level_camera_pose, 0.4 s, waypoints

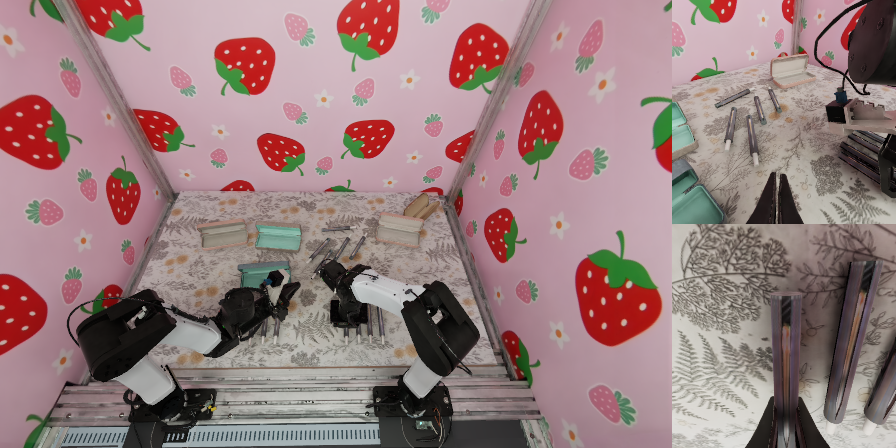R 55 866 344, -3 100 -3, 100 3 -1, 14. L -94 776 418, 71 18 68, 69 -1 -72, 3. Camera 893, 2 76 65, 100 -3 0
R514716336497600497600503499014 L476694354571518568569499428003

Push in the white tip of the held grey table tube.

R514720338499600501600501500000 L476695354571518568569499428003
